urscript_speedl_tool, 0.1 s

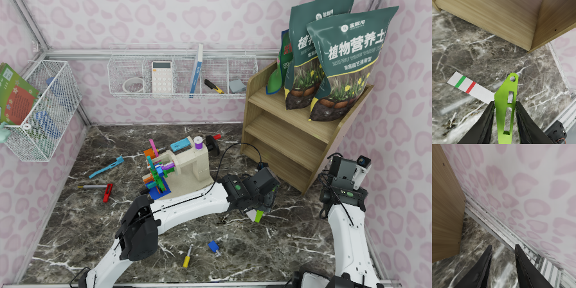R 426 693 383, 68 62 39, 62 -20 -76, 37. L 154 761 391, 44 82 37, 87 -29 -40, 31. Camera 879, -1 77 64, 100 1 0

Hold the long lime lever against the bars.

speedl(in_tool([0.000, 0.000, 0.000, 0.00, 0.00, 0.00]), a=5) # right
rq_move(156) # right
speedl(in_tool([0.031, -0.064, -0.014, 0.09, 0.00, -0.38]), a=5) # left
rq_move(255) # left
